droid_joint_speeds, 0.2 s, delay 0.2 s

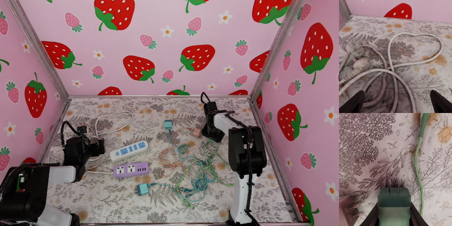R joints 7 119 85 -44 12 40, 435 -283 26, 23 -17 -96, -57 -82 1, 39. L joints 1 89 25 35 -1 -4, 386 314 72, 88 3 -48, 6 -100 6, 95. Camera -126 -54 887, 65 0 -76, -1 -100 0

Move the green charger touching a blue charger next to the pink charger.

[0.00, 0.00, 0.01, -0.01, 0.00, 0.00, 1.00, 0.00, 0.00, 0.00, 0.00, 0.00, 0.00, 0.00]
